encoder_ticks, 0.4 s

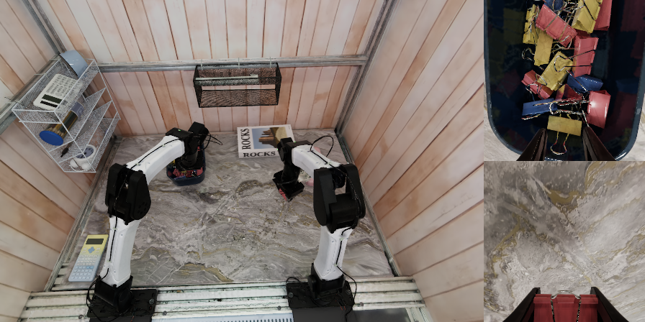R joints 9 109 80 -62 -2 69, 338 -244 61, -4 4 -100, -87 -49 2, 49. L joints -26 132 118 -65 -18 -33, 468 137 88, 30 20 -93, 18 -97 -15, 34. Camera -142 -72 857, 64 -1 -77, -4 -100 -2
2152,3290,2957,1343,2028,2838,49,1757,3549,3392,1307,1844,1672,34

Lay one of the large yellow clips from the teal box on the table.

2135,3320,2971,1331,1972,2809,43,1771,3574,3398,1301,1873,1742,33
